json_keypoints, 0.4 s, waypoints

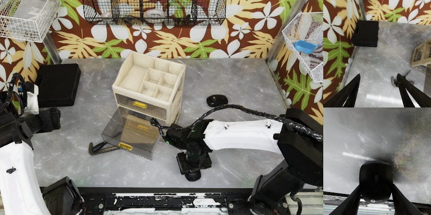R 123 -95 22, -1 -2 -100, 25 -97 2, 59. L 231 387 210, 75 10 -65, 13 -99 0, 79. Camera -149 17 761, 60 0 -80, 0 -100 0
{"right": {"points": [124.3, -92.5, 141.7, 113.5, -56.7, 21.0, 133.1, -133.2, 22.4]}, "left": {"points": [140.3, 375.6, 288.0, 237.0, 338.4, 209.9, 224.5, 436.6, 210.3]}}

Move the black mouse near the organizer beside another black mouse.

{"right": {"points": [126.6, -94.9, 160.0, 120.3, -78.3, 39.9, 130.1, -115.0, 40.3]}, "left": {"points": [143.5, 358.7, 289.6, 240.0, 320.6, 211.3, 227.7, 420.0, 211.7]}}
